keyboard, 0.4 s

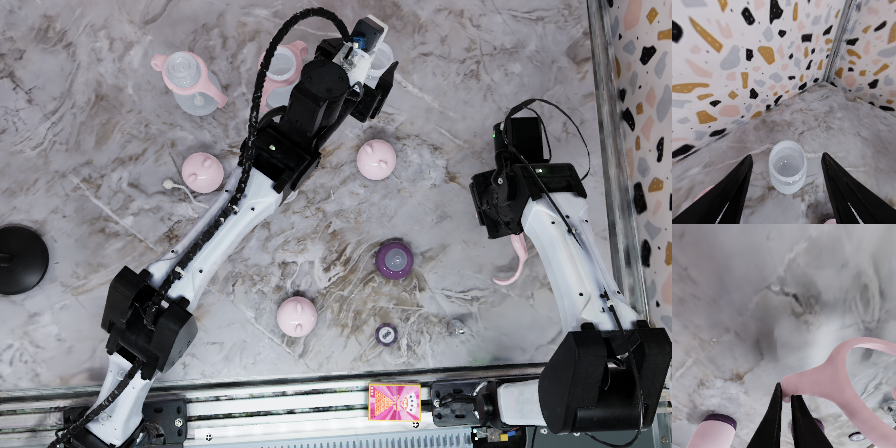R 264 893 118, 2 100 2, 26 1 -97, 10. L 60 763 327, 51 40 76, 83 1 -56, 69. Camera 943, 1 99 10, 100 -1 0

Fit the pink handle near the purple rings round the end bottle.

R> a35 r19 w20 i9 q10 l7 x10 L> a28 r10 s15 k1 e11 j9
